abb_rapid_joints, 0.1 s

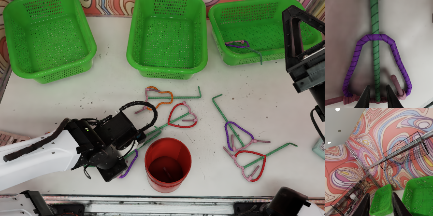R joints 45 40 60 -7 20 30, 220 -170 481, 89 40 23, 46 -68 -57, 33. L joints -50 80 39 -43 1 5, 143 131 14, 5 -8 -100, -81 -59 0, 22. Camera -16 15 690, 45 -3 -89, -1 -100 3
T_ROB_R: MoveAbsJ [45.5,40.2,60.3,-6.5,20.1,30.2], vmax, fine, tool0;
T_ROB_R: g_MoveTo 32.9;
T_ROB_L: MoveAbsJ [-49.6,80.5,38.8,-42.6,0.8,5.0], vmax, fine, tool0;
T_ROB_L: g_MoveTo 21.8;

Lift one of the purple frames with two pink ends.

T_ROB_R: MoveAbsJ [45.5,40.2,60.3,-6.6,20.1,30.2], vmax, fine, tool0;
T_ROB_R: g_MoveTo 33.6;
T_ROB_L: MoveAbsJ [-49.5,80.8,38.8,-42.7,0.7,4.6], vmax, fine, tool0;
T_ROB_L: g_MoveTo 20.3;
